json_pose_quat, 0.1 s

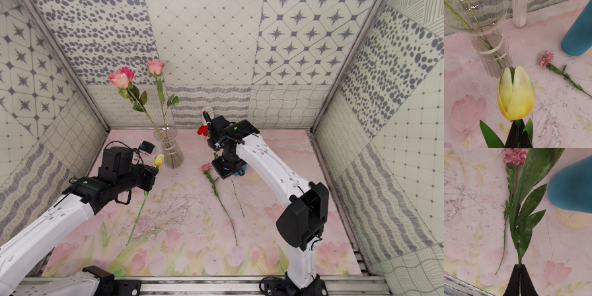R 338 -81 189, 14 8 -99, 56 -83 1, 4. L 336 176 200, 67 -30 -68, -41 -91 0, 2. Camera -46 -60 800, 63 0 -77, 0 -100 1
{"right": {"position": [0.338, -0.081, 0.189], "rotation": [0.019, -0.953, -0.290, -0.079], "gripper": 0.004}, "left": {"position": [0.336, 0.176, 0.200], "rotation": [0.085, 0.896, -0.191, 0.392], "gripper": 0.002}}

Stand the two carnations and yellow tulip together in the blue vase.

{"right": {"position": [0.330, -0.060, 0.159], "rotation": [0.013, -0.954, -0.296, -0.050], "gripper": 0.000}, "left": {"gripper": 0.000}}
